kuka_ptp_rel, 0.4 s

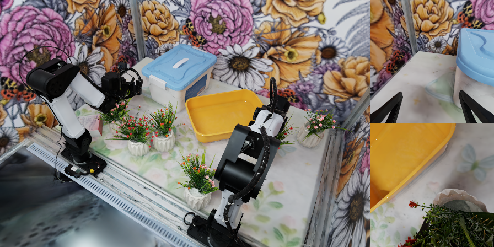R joints -1 89 64 -41 -12 -1, 357 -272 114, 39 21 -90, 10 -98 -18, 11. L joints 2 89 21 55 -15 -3, 395 353 130, 94 27 -21, 28 -96 1, 95. Camera -265 -341 810, 59 35 -73, 51 -86 0

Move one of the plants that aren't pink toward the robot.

R: PTP_REL {A1 12.26, A2 -12.06, A3 -9.05, A4 -3.44, A5 -0.31, A6 -0.14}
R: GRIP(0.0)
